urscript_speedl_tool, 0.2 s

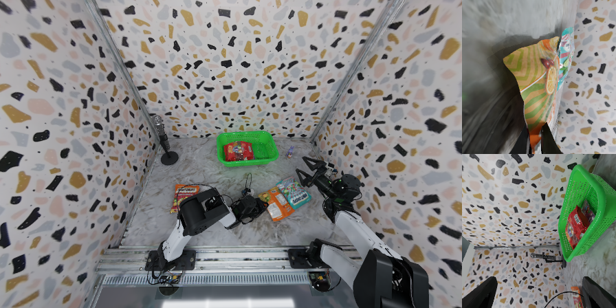R 335 545 392, -52 4 86, 2 100 -4, 85. L 201 766 290, 83 41 38, 37 -91 17, 11. Camera 791, 1 77 64, 100 -2 0

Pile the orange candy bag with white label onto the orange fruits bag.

speedl(in_tool([0.000, 0.000, 0.000, 0.00, 0.00, 0.00]), a=5) # right
rq_move(26) # right
speedl(in_tool([0.001, 0.018, -0.011, -0.02, -0.01, -0.03]), a=5) # left
rq_move(255) # left
